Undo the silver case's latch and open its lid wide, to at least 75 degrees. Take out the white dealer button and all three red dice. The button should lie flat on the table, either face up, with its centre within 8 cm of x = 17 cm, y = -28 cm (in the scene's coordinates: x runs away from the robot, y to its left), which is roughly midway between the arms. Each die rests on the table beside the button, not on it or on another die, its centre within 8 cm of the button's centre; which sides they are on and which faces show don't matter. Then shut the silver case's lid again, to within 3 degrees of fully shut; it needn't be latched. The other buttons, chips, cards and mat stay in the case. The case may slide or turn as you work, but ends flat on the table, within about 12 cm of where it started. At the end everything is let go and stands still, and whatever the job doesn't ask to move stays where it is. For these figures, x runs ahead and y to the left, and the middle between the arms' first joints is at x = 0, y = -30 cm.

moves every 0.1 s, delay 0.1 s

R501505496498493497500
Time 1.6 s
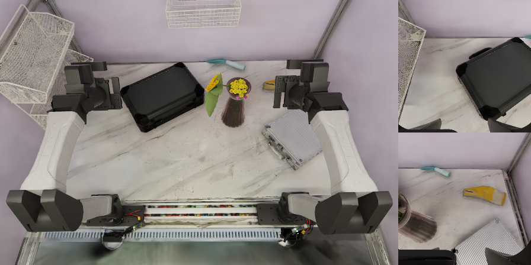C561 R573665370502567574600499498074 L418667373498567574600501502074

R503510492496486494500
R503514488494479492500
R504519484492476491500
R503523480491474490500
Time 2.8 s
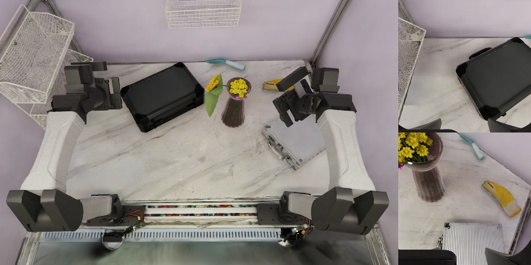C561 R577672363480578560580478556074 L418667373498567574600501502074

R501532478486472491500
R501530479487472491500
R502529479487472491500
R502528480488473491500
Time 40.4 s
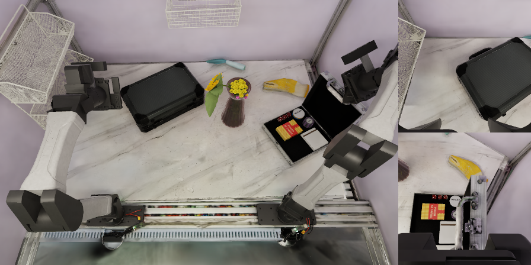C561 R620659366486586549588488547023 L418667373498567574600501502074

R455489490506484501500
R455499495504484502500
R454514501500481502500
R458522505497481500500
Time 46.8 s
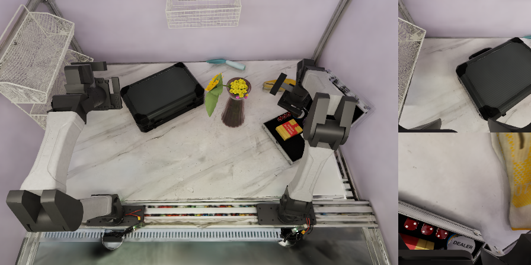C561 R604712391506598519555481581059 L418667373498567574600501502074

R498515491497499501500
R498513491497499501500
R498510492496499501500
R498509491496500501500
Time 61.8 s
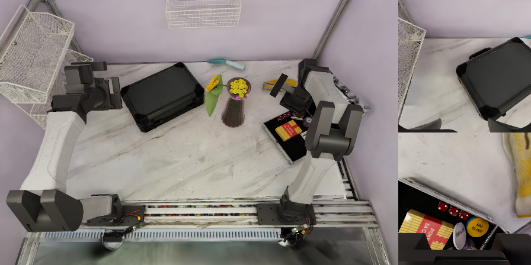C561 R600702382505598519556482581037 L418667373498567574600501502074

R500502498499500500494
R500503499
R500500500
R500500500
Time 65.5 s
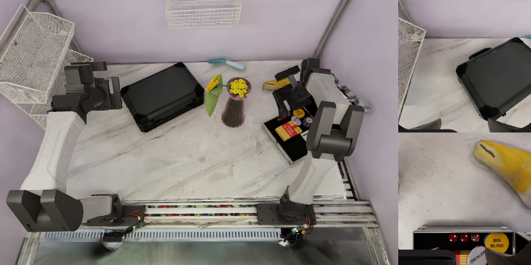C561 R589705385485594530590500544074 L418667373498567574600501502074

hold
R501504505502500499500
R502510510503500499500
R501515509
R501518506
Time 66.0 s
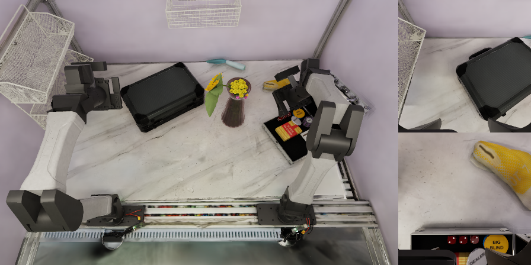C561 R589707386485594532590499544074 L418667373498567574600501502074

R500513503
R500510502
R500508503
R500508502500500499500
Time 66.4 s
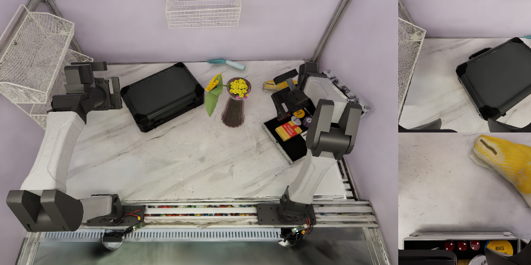C561 R589711386485594532590499543074 L418667373498567574600501502074

R500509501
R500510501
R500508500
R500506499
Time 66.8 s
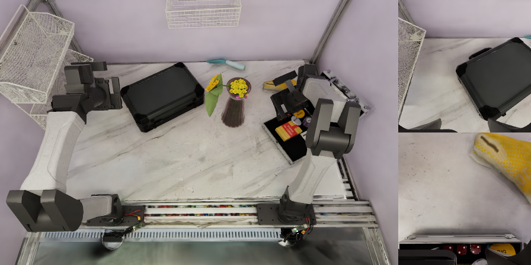C561 R589713387485594532590499543074 L418667373498567574600501502074

R500505499499500500500
R501504500
R500503500
R500502501
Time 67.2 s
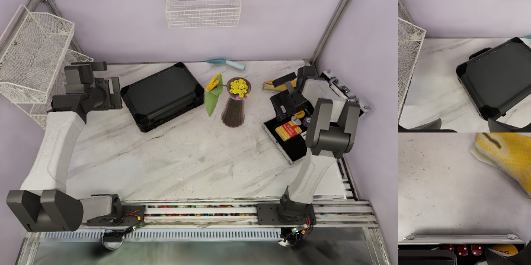C561 R589715386485594531590500543074 L418667373498567574600501502074

hold
R500501501500500499495
R500500501500500499495
R500500501500500499490
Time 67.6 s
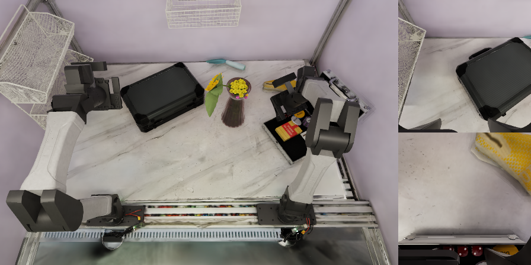C561 R589715386485594531590500543071 L418667373498567574600501502074

R501500500500500499490
R501500500500500499490
R501500500500500499490
R501500500500500499490
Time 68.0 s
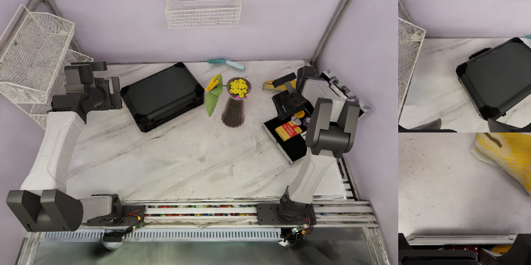C561 R589715386485594531590500543052 L418667373498567574600501502074

R501500500500500500490
R501500500500500500490
R501500500500500500495
R500500500500500500490
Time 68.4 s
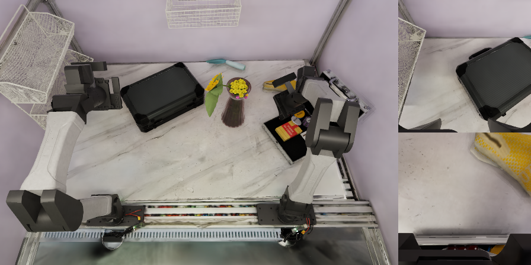C561 R589715386485594531590500543044 L418667373498567574600501502074

R500500500500500500495
R500500500500500500495
R500500500500500500495
R500500500500500500505
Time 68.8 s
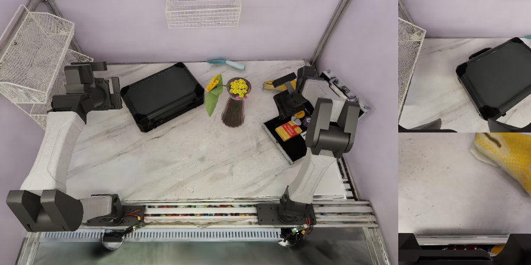C561 R589715386485594531590500543043 L418667373498567574600501502074

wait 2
R500497500
R500495500
R500483499
R500471499
R498462492500497500500
R496457486501494500500
R491463470501489500500
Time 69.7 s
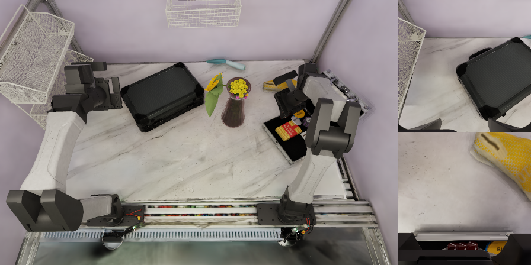C561 R589712386485594530590501543044 L418667373498567574600501502074

R487469460502484500500
R485479457502482500500
R483487454501480501500
R482490456501478501500
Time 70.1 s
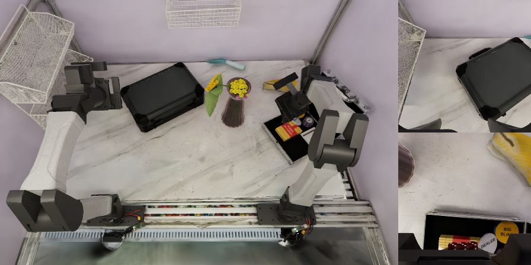C561 R587705375483595528585500553044 L418667373498567574600501502074

R481490460502479501500
R479488460502478502500
R478488461503477502500
R479489463503479502500
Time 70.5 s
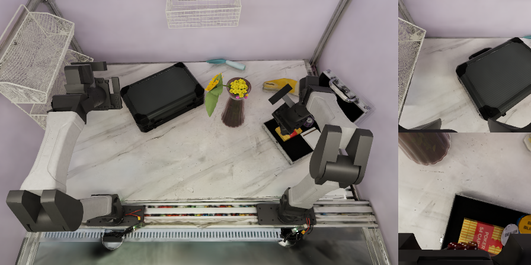C561 R582704362478595523574500567044 L418667373498567574600501502074

R476491462502478502500
R472492462502477502500
R474494467501479502500
R470495467501481502500
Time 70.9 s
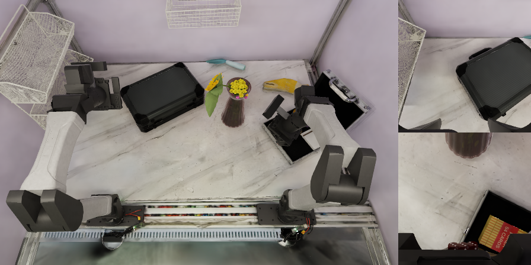C561 R575703351474594519559500581044 L418667373498567574600501502074

R468495469501483502500
R464496467501484502500
R462496469501485502500
R461497472501487502500
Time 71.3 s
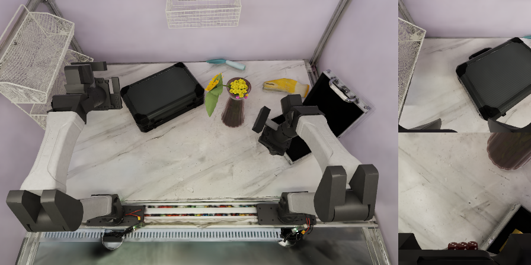C561 R565703342470594515543499590044 L418667373498567574600501502074

R460499473500489501500
R460499476500490501500
R460499480501492501500
R460499484502493501500
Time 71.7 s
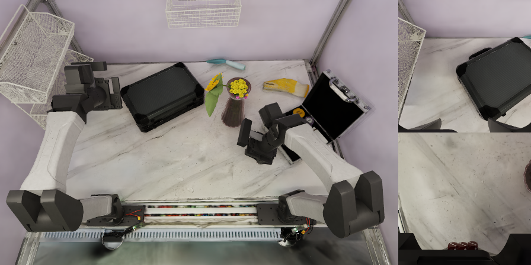C561 R553703335468594508528501596044 L418667373498567574600501502074

R473499491502497501500
R473499493502497501500
R469500493501496501500
R460501490501492501500
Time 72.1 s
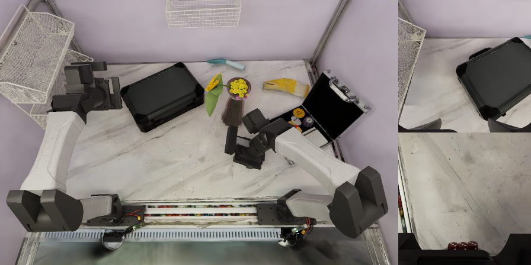C561 R541704330468594505518501598044 L418667373498567574600501502074

R469499494502494502500
R467495500503498503500
R461493503504499504500
R452494502504498503500
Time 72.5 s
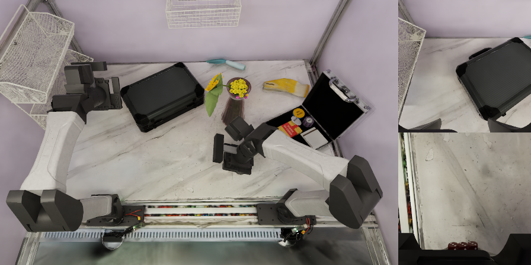C561 R531706326469595501509502600044 L418667373498567574600501502074

R462493502503498504500
R463493505503500504500
R461493506503501504500
R452495505503500503500
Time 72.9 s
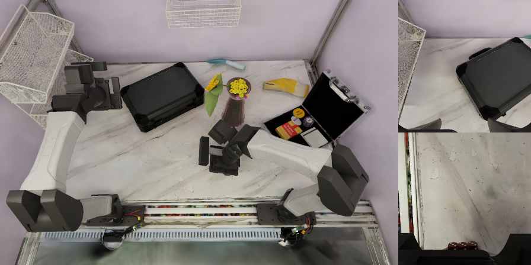C561 R520707326469595500505501600044 L418667373498567574600501502074

R462494503502500504500
R463494505502501504500
R461493506502501503500
R453494506502500503500
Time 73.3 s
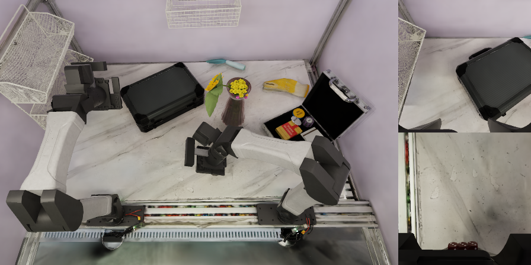C561 R510708326469595500503501600044 L418667373498567574600501502074

R463494503502499503500
R464495503501500503500
R463496503501500503500
R456498504501499502500
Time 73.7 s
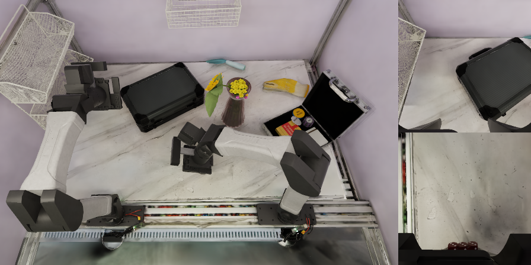C561 R497708328468595501502500600044 L418667373498567574600501502074

R466498501
R476504500
R486510500
R487513501
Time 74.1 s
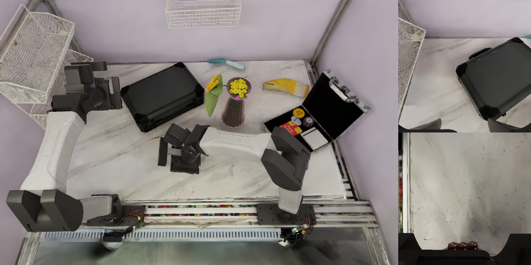C561 R488711329468595500501500600044 L418667373498567574600501502074

R487513501
R490512500
R493509499
R495509498
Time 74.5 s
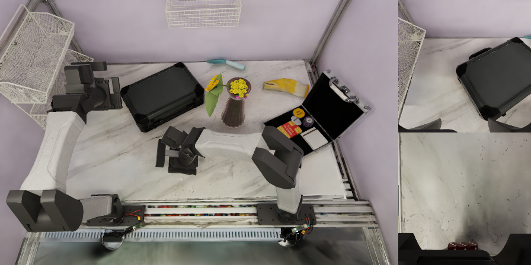C561 R486715330468595501501500600044 L418667373498567574600501502074

R497509498
R498509498
R498509497
R499508497
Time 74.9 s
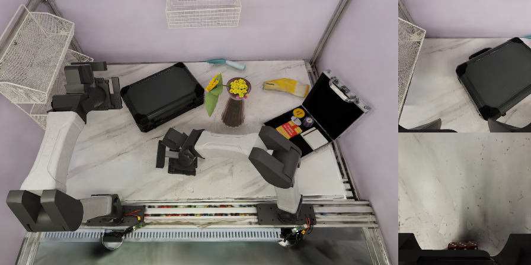C561 R485718330467595501501499600044 L418667373498567574600501502074

R499506497
R499503497
R499503497
R499503497500499501520
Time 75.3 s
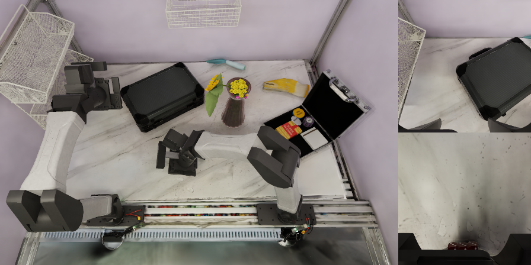C561 R485719330467594502502499600044 L418667373498567574600501502074

R499503497500499501520
R500502497499499500514
R499500497
R499499498
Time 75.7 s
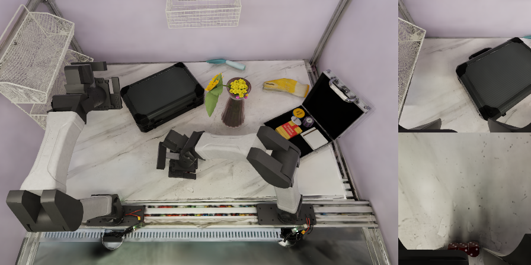C561 R485720330467594502501499600063 L418667373498567574600501502074

R499499498
R499499498
R499499498
R499499498
R499499499
R499499499
R499499499
R499499499
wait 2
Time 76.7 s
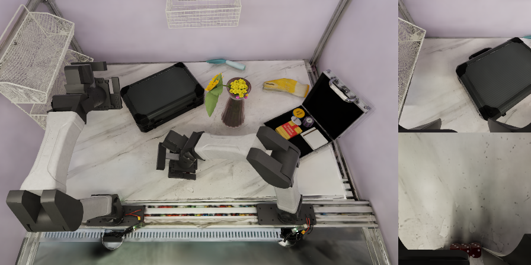C561 R485720329467594501501500600062 L418667373498567574600501502074

hold
R500499502
R500499502
R500499502
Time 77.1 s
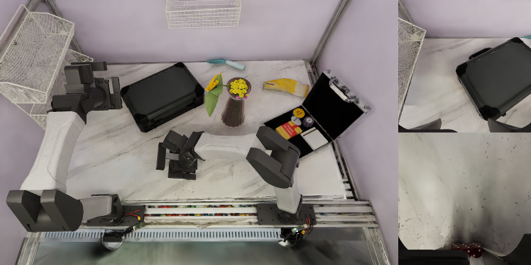C561 R485720329467594500501500600062 L418667373498567574600501502074

R500499502
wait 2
R500496501501501500509
R500492501501501500509
R502476501501500500508
R504461501
R519460500501499500500
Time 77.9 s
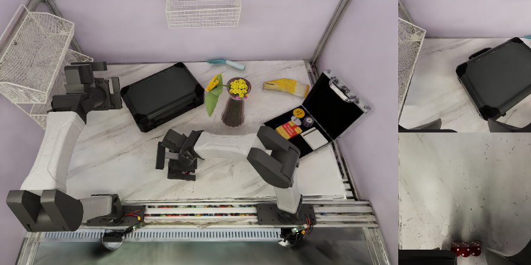C561 R484718329468595500501501600073 L418667373498567574600501502074

R533464500502498499500
R546472498501497497500
R555484498500497495500
R558493497500497493500
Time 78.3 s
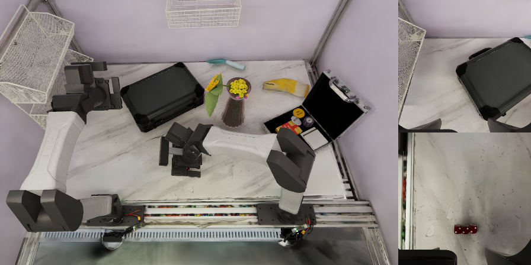C561 R491707329467594501499499600073 L418667373498567574600501502074

R558496495500496493500
R542496496500496496500
R540494498501496497500
R542494500501495497500
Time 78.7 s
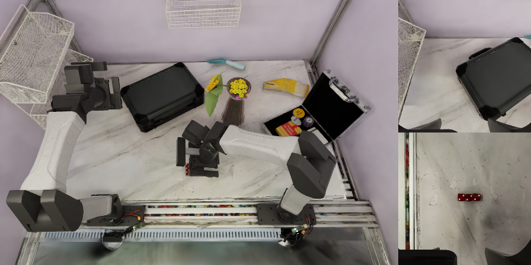C561 R505706328473596499497500600073 L418667373498567574600501502074

R550495499501495496500
R541496498500496497500
R540496500500495497500
R541497502500495497500
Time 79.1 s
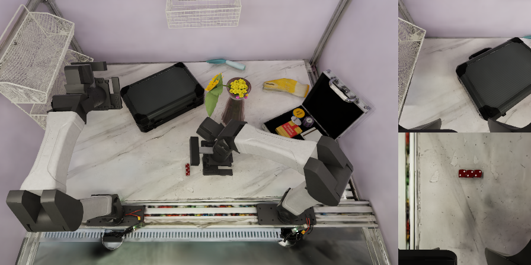C561 R517704329476597499495500600073 L418667373498567574600501502074

R549497503500495496500
R540497500500495497500
R539497501500494496500
R540499503500493496500
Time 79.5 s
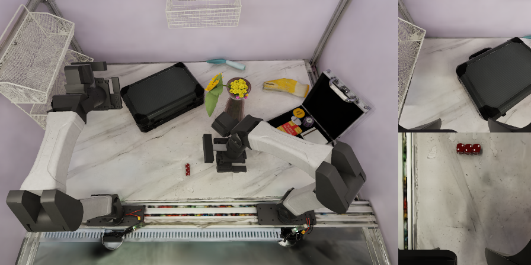C561 R529703331479598499493500600073 L418667373498567574600501502074

R548499506499493495500
R539500503500494496500
R538499504500493496500
R539499507500492495500
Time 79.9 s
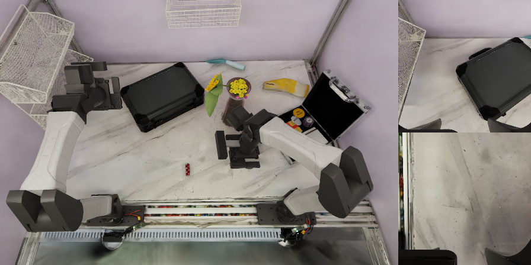C561 R540702334483598498491501600073 L418667373498567574600501502074

R546499510500493495500
R537499507501494496500
R535499509501492496500
R536498512501492495500
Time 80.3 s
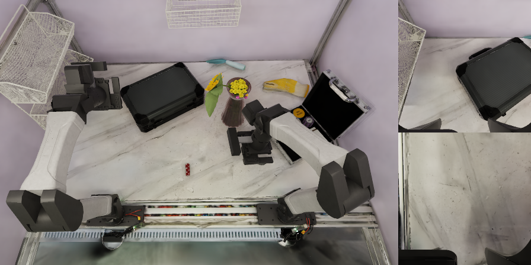C561 R552702337487599496488502599073 L418667373498567574600501502074

R542498516501492495500
R534498513501493495500
R531498518501492495495
R531499522502492495495
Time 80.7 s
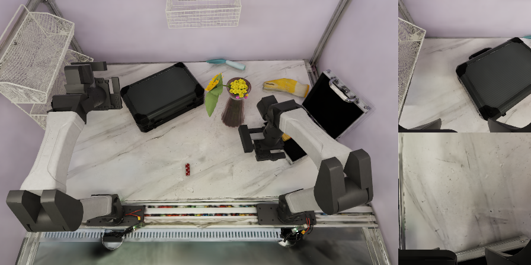C561 R563702341491599495485503599073 L418667373498567574600501502074

R536499527502492495492
R529499521502494496500
R527499523502493497500
R528499527502494497500
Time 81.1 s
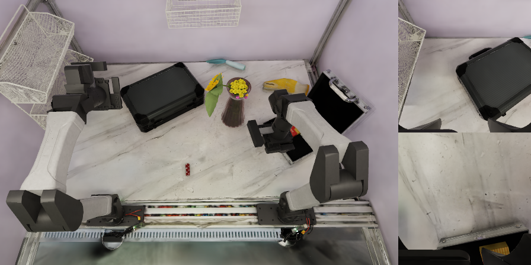C561 R572702347494600495482504598062 L418667373498567574600501502074

R531500531502495497500
R533501535502495496500
R531502536502494496500
R529502537502494497500
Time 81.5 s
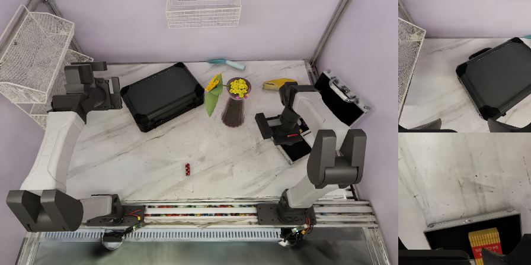C561 R580702355495600494480505598062 L418667373498567574600501502074

R529502538502495497500
R529502538502496497500
R527502535502496496500
R520502523501496497500
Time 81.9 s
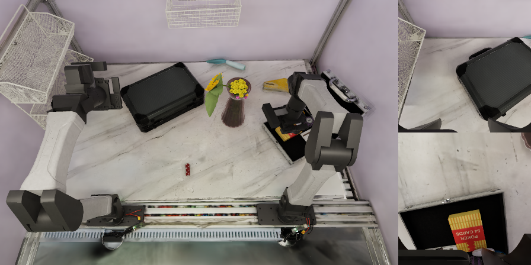C561 R588704367497600495477504597062 L418667373498567574600501502074

R517501517500497497500
R515501515500497498500
R516500516500498498500
R515501513
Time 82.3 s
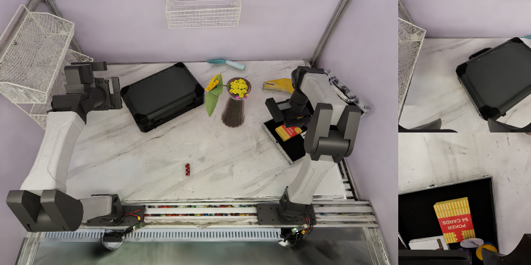C561 R594704376499600496474504597062 L418667373498567574600501502074

R513501509
R511501507499498498500
R510501506
R510501505
